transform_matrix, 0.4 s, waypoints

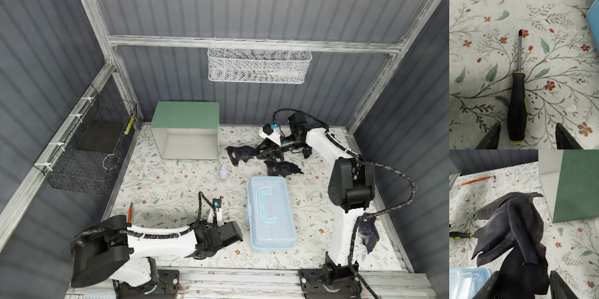R 432 -95 173, 2 87 -48, 99 -10 -14, 45. L 177 78 54, 61 -11 -78, -15 -99 3, 50. Camera -114 58 877, 62 -1 -78, -1 -100 1
right matrix: 0.167 0.986 0.022 0.432 0.475 -0.100 0.874 -0.095 0.864 -0.136 -0.485 0.173; gripper: 0.045
left matrix: 0.776 -0.146 0.614 0.177 -0.097 -0.989 -0.112 0.078 0.623 0.027 -0.782 0.054; gripper: 0.050

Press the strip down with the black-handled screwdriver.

right matrix: 0.167 0.986 0.022 0.432 0.476 -0.101 0.873 -0.095 0.863 -0.135 -0.486 0.173; gripper: 0.035
left matrix: 0.757 -0.133 0.640 0.181 -0.101 -0.991 -0.086 0.084 0.646 0.000 -0.764 0.057
